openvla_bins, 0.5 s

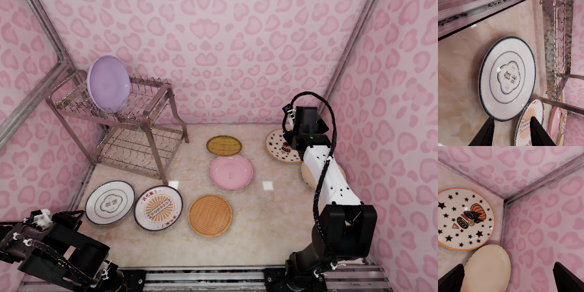R 329 -62 834, 41 -23 88, 73 -50 -47, 94. L -497 257 787, 15 -18 97, 35 -91 -22, 41. Camera 873, -1 -64 -77

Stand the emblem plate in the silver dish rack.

128 128 128 128 128 128 255 127 142 138 127 142 113 114
